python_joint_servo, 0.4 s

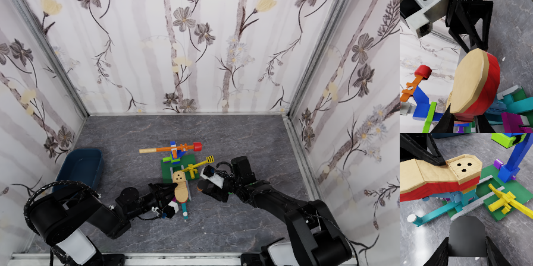R joints 22 78 32 -1 -40 -35, 258 -90 101, 25 78 -57, 95 -31 0, 39. L joints -40 96 11 76 14 66, 245 35 115, 55 -82 -16, -45 -12 -89, 21. Camera -128 -65 903, 64 0 -77, 0 -100 0
right.servo_j([0.379, 1.366, 0.558, -0.012, -0.691, -0.605])
right.gripper.move(0.039)
left.servo_j([-0.704, 1.682, 0.193, 1.322, 0.253, 1.161])
left.gripper.move(0.021)

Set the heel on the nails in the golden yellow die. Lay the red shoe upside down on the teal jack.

right.gripper.move(0.000)
left.servo_j([-0.703, 1.709, 0.187, 1.317, 0.256, 1.154])
left.gripper.move(0.000)
